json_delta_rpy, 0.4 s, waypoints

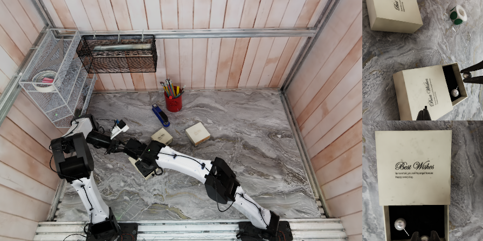R 262 170 69, 25 20 -95, 65 -76 1, 12. L 335 268 83, -6 -81 -58, -72 -37 59, 0. Camera -105 7 968, 56 1 -83, -1 -100 -2

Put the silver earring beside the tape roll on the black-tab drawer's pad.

{"right": {"position": {"x": 3.1, "y": 1.7, "z": -27.2}, "rotation": {"roll": 0.0, "pitch": 0.0, "yaw": 0.5}, "grip": 0.11}, "left": {"position": {"x": 0.0, "y": 0.0, "z": -0.1}}}
